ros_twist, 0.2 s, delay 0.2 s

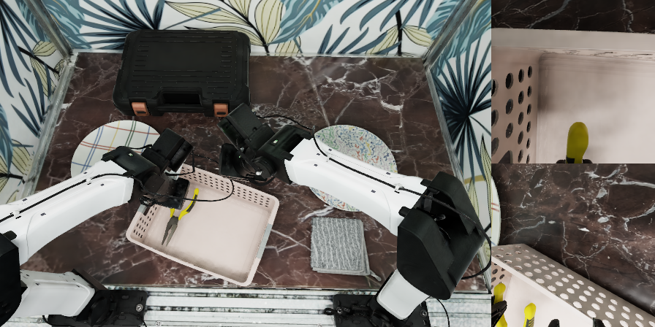R 289 28 124, 26 40 -88, 4 -91 -40, 20. L 243 164 67, 20 -4 -98, -26 -97 -2, 11. Camera -27 -10 800, 44 0 -90, 2 -100 0

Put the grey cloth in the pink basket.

right_twist: {linear: {x: -0.096, y: -0.108, z: 0.010}, angular: {x: -0.30, y: -0.03, z: -0.05}}
right_gripper: {position: 0.020}
left_twist: {linear: {x: -0.002, y: 0.002, z: -0.032}, angular: {x: 0.00, y: 0.00, z: 0.00}}
left_gripper: {position: 0.000}
